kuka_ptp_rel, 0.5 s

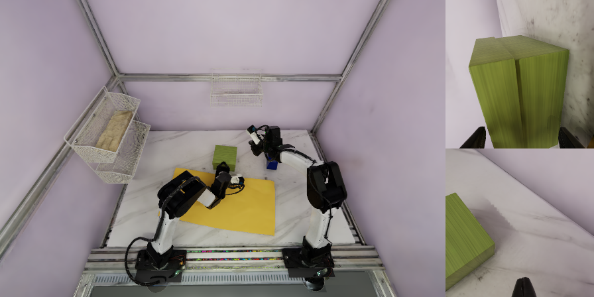R joints 17 112 81 -4 -15 -23, 519 -105 143, 68 47 -57, 65 -74 17, 0. L joints -42 120 48 51 -35 83, 417 45 52, 94 -11 -31, -30 13 -95, 64. Camera -122 60 885, 63 -1 -78, -1 -100 1

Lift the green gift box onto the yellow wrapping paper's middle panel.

L: PTP_REL {A1 8.29, A2 -15.32, A3 -7.13, A4 -12.80, A5 19.36, A6 -7.88}
L: GRIP(64.2)
